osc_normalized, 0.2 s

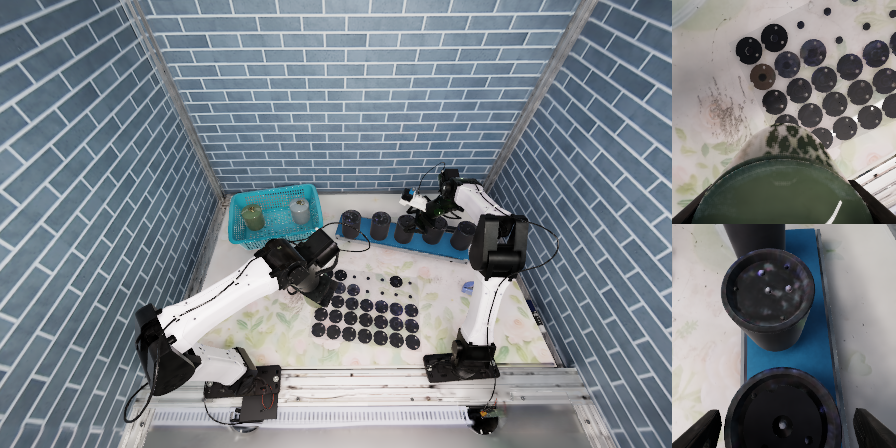R 454 -241 129, 22 59 -77, 94 -34 1, 84. L 182 92 202, 25 -17 -95, -58 -81 -1, 78. Camera -154 53 883, 63 -3 -78, -6 -100 -1

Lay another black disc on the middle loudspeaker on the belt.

[-0.001, -0.003, 0.001, -0.001, -0.003, 0.008, -0.88, 0.000, 0.000, 0.000, 0.000, 0.000, 0.000, -0.48]
